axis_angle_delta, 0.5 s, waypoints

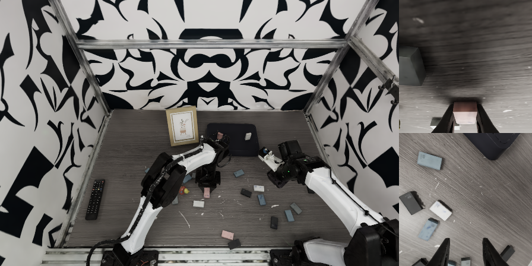R 285 -248 120, 37 5 -93, 60 -77 20, 36. L 267 20 14, -27 2 -96, -7 -100 0, 23. Camera -112 65 900, 62 -1 -79, -1 -100 1

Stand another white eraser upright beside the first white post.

right position: -0.8 1.7 -1.4; rotation: -0.47 0.48 0.74 17.9; gripper: 3.6
left position: 4.4 -1.2 6.6; rotation: -0.30 -0.94 -0.19 24.6; gripper: 1.3
